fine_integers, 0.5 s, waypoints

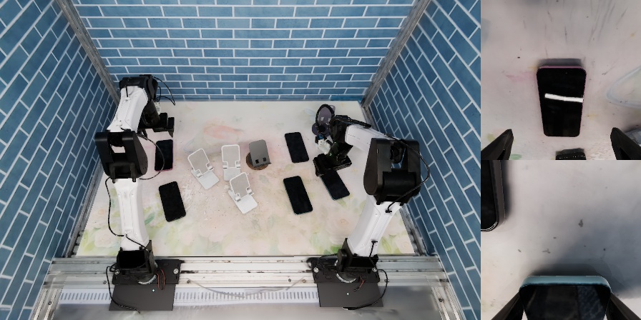R 360 -322 15, 2 1 -100, 31 -95 -1, 74. L 474 329 94, 1 1 -100, 13 -99 0, 93. Camera -132 21 854, 54 -1 -84, -1 -100 0
35977,-32166,1505,-30944,-4898,-290,7401,47366,32868,9385,-31304,-2027,-239,9276

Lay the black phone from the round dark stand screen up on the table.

36003,-32154,3481,-30958,-4901,-439,9340,47366,32868,9385,-31303,-2029,-255,9302
